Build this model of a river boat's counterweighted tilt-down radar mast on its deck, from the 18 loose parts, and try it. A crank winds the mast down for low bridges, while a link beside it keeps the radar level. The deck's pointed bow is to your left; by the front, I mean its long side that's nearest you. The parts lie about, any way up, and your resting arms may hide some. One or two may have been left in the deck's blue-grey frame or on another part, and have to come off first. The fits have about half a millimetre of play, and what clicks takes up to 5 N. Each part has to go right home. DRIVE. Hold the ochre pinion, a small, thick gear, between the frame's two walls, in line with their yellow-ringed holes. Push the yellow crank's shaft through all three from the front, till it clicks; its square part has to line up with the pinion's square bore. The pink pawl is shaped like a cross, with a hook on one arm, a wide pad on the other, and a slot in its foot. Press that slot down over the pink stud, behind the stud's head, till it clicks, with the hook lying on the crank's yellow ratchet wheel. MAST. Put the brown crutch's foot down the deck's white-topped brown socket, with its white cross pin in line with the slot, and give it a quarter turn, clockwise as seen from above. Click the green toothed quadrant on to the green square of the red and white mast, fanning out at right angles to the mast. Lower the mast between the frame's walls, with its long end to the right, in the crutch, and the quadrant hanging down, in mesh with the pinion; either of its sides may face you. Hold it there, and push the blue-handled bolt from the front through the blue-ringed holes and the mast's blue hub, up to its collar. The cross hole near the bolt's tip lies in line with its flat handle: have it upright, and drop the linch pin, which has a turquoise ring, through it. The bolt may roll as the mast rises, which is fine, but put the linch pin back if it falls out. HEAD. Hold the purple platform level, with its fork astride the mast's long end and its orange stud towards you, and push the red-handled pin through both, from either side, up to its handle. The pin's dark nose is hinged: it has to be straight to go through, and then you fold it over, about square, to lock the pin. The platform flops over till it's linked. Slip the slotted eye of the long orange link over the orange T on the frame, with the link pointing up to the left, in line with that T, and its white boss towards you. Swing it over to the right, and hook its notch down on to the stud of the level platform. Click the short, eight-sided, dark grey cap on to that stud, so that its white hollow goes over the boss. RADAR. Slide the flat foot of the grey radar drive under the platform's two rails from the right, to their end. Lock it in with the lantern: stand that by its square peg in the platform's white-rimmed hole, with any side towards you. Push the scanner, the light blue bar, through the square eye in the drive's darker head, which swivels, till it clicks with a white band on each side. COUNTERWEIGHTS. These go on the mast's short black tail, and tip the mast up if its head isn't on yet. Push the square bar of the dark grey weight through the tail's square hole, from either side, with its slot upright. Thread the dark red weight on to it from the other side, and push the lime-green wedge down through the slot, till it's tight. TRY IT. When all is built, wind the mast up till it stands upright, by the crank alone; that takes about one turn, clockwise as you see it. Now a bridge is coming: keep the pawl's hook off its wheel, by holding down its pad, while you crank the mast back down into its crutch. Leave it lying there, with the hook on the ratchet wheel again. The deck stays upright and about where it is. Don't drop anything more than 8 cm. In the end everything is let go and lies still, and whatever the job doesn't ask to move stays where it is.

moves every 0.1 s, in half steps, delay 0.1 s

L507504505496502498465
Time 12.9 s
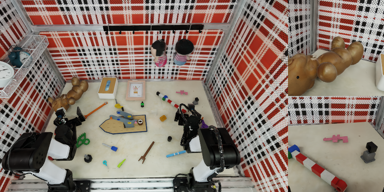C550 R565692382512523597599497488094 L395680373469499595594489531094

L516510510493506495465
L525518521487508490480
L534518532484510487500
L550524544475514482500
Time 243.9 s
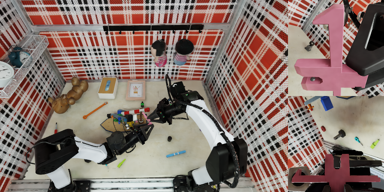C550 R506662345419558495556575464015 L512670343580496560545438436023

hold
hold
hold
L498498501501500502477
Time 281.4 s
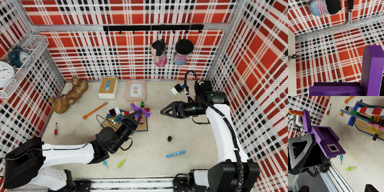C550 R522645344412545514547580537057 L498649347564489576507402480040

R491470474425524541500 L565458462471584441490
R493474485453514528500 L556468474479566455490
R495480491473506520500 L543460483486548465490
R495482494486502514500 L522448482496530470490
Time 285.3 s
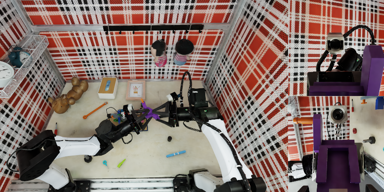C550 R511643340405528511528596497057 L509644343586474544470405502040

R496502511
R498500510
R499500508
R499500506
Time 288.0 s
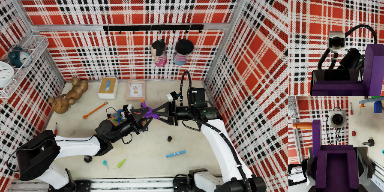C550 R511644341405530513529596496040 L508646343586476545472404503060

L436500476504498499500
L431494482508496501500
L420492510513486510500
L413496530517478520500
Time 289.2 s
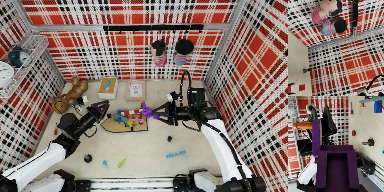C550 R511644341405529512529596497040 L455650362561497579522405479033

L385594505492476559500
L388592500490478557500
L393588493489480553500
L395584489488482551500
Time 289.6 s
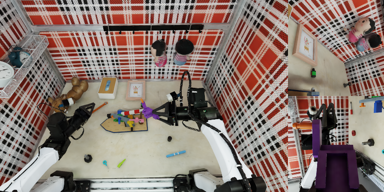C550 R511644341405529512529596497040 L434660366544514589551415488033

L399584482486484548500
L400582479485486544500
L403582474483488542500
L403582471482488541500
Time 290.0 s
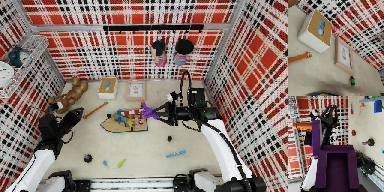C550 R511644341405529512529596497040 L412672365524529593572431503033

L405584467479490541500
L402590464477490538500
L399594457475490536500
L399594451474492535500
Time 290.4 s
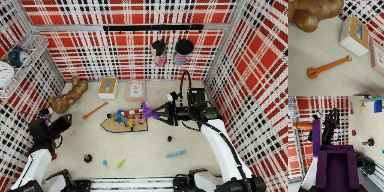C550 R511644341405529512529596497040 L393683361506542591582447519033

L406592446476494533500
L413588445476496530500
L428582445478500526500
L438574450481502524500
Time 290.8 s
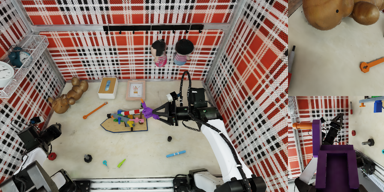C550 R511644341405529512529596497040 L377695353493553585586460532033

L451560457487504521500
L461552465491504518500
L475538476494506515500
L484526487496506511500
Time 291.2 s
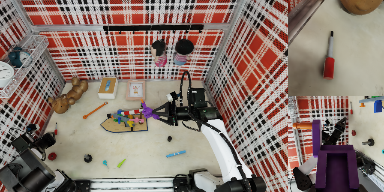C550 R511644341405529512529596497040 L367706346486560578588471538033

L495512494501506507500
L502506499503506503500
L504500499504504502500
L508500501
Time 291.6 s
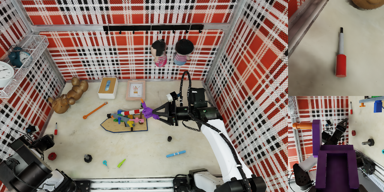C550 R511644341405529512529596497040 L364708345485561578589475537033

L507500499
L509502498
L509502498
L507502499
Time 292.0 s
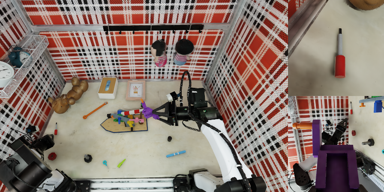C550 R511644341405529512529596497040 L365708345486560578590474536033

hold
hold
hold
hold
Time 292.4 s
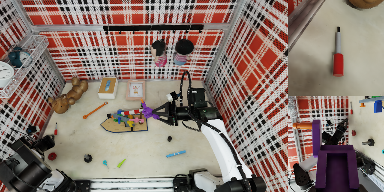C550 R511644341405529512529596497040 L365708345486560579590474535033

L497504513501500502500
L496510527503502503500
L495526544
L492540556501500502500
L484536555
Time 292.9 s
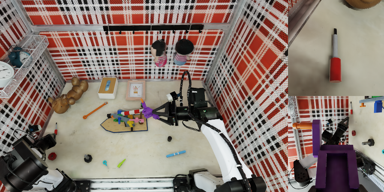C550 R511644341405529512529596497040 L366711348489560579591474532032

L474526556505494506500
L467508545506492508500
L471504537505492506500
L483504520500494503500
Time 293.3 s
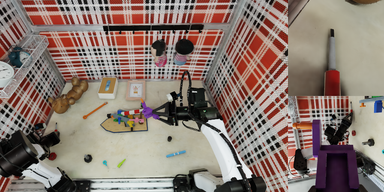C550 R511644341405529512529596497040 L366717355490559580591474532032

L487504513
L489504509
L491506508
L491506508
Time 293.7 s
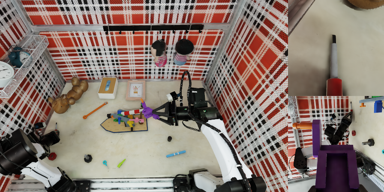C550 R511644341405529512529596497040 L365717356488559580591474532032

L492506506
L493504504
L496504501
L499504498
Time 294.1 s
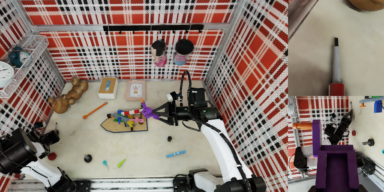C550 R511644341405529512529596497040 L364717357487559580591475533032

L500504500
L502504499
L502504499
L503504497
L503504497
L503504497
L503504497
L503504497
L503504497
L503504497
L503504497
L503504497
L503504497
L503504497
L503504497
L503504497
L503504497499500498468
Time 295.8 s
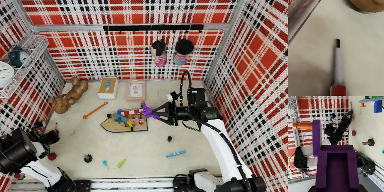C550 R511644341405529512529596497040 L363717357487559580591475534032

L502502499499500498468
L502500499500500500486
L502500499500500500486
L502500499500500500486
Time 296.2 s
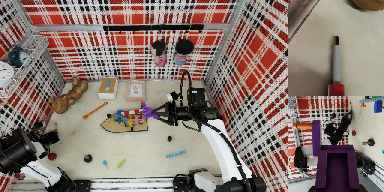C550 R511644341405529512529596497040 L364718357487559579591475534015

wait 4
R500504513513496494490 L502490499
R503508526525492490490 L500482500
R505518550550482482490 L503458500
R505534566568476475490 L502434506504502502490
R510548575581468469490 L517406527513510503490
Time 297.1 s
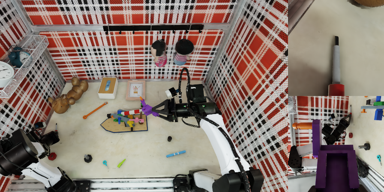C550 R511643346406531511533594511040 L365717355488561578590474534015

R511556576590460467490 L528390547520516502490
R516560575594454466490 L549390558523524499490
R516566570595448468490 L561394561526528497490
R520576561594442469490 L570396559526530494490
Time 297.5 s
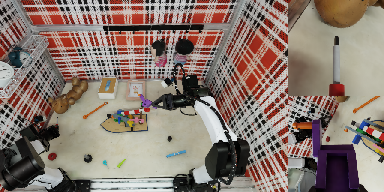C550 R512649360409540509538575554039 L371704360494557582593472526015

R520580556592438470490 L576394557528530493490
R521584550589434476490 L587380555531534490490
R521586545585432477490 L600368555532538489490
R521580532574436483490 L618360548534540488490
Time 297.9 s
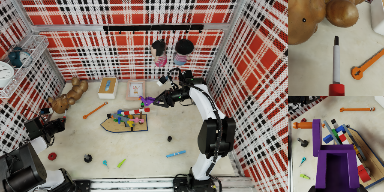C550 R514659372413549504525538589039 L385693367511550586594466508015

R521574522564442486490 L628356542533540486490
R516558507546454490490 L635356525531536484490
R513546500530464493490 L636356517528532484490
R509532492515478493490 L630358504530516483490
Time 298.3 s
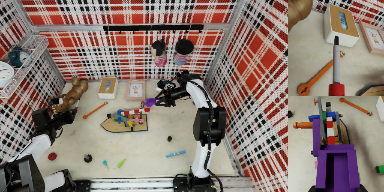C550 R515668378416554498499501600039 L410676372535537586589459481015

R508524488503488495490 L622360497530502483490
R507520486495494497490 L585372489532472479490
R507518486490496498490 L548384489534446475490
R505518488487498497490 L497406487534422466490
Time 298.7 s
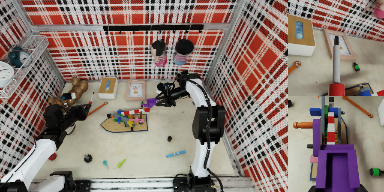C550 R516669378416555497493495600040 L432661369540525588585454474015

R505518488487500497490 L460422486534406459490
R505518491487500497490 L439438480533398446490
R504514492492500499490 L433440472536396437490
R502510493494500499490 L466450466537410425490
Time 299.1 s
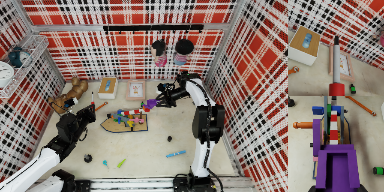C550 R516670377417555495493498600040 L435659365514516598583444497015

R500506497 L497458466536424415490
R499504496 L546466474532454416490
R500504497 L578478485524478420490
R500504497 L604480491520500427490
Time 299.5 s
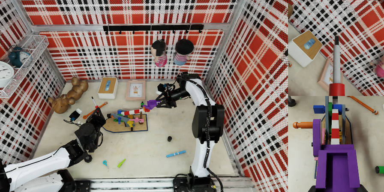C550 R517671377417555494493500600040 L447663360493509599562422511015

L627470496519516429490
L645474496513530434490
L654482492508536441490
L656492485503542448490
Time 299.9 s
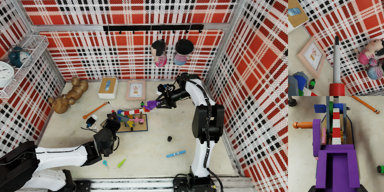C550 R517671377417555494493500600040 L468668358507509599544410505015

L662500480500546450490
L649506475498544457490
L637506474498542460490
L619504474496536464490
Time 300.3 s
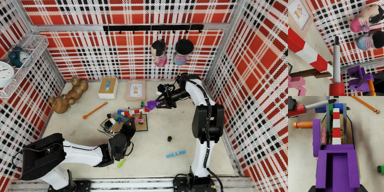C550 R517671377417555494493500600040 L491677353530512595533406501015

L606504474496534467490
L589500478497528468490
L576498481498522473490
L558488488501516476490
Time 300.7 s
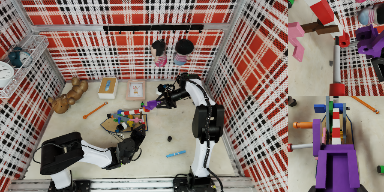C550 R517671377417555494493500600040 L502684349543514589528404502015

L545480494502512477490
L531468500503508479490
L524464504505504481490
L519462505504502483490
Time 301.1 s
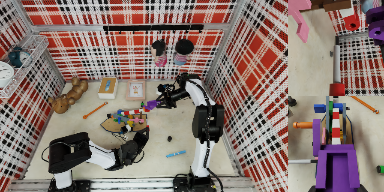C550 R517671377417556494493500600040 L506688347548515586525403503015

L518462506504502483490
L518464506506502485490
L517464504504502486490
L514470504505502488490
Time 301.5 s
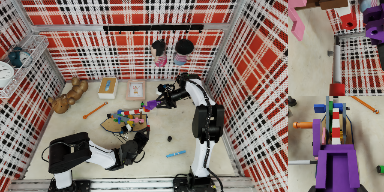C550 R517671377417556494493500600040 L508685347549512586521402502015

L508482504504500492490
L503490503
hold
hold
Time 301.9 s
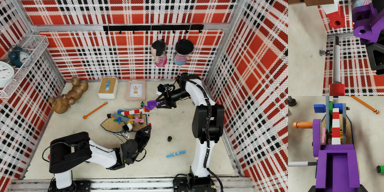C550 R517671377417556494493500600040 L509683348550509586517401501015

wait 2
R496502498
R495506497500500497490
R492510496
R490508498
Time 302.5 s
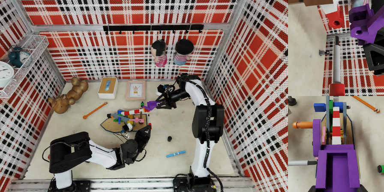C550 R517673377417556494493500600040 L509682348550509586517401501015

R492510499
R489508499
R487508497
R487510497
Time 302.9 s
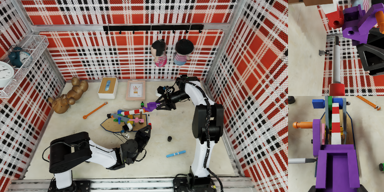C550 R516676377417556494494501600040 L509682348550509586517401501015

R487510497
R486510499
R486508499
R486508499
